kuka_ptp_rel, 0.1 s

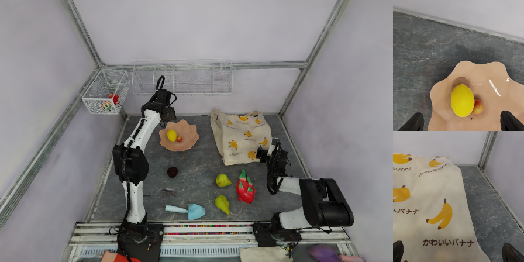R joints 0 83 20 45 15 -1, 376 -350 118, 91 -27 -31, -25 -96 11, 96. L joints -13 118 118 -53 -14 -23, 528 225 220, 61 10 -79, 23 -97 6, 73. Camera -121 49 882, 64 0 -77, -1 -100 -1

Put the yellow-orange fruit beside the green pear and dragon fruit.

L: PTP_REL {A1 -0.82, A2 0.37, A3 -1.02, A4 0.17, A5 -0.58, A6 -0.99}
L: GRIP(74.3)
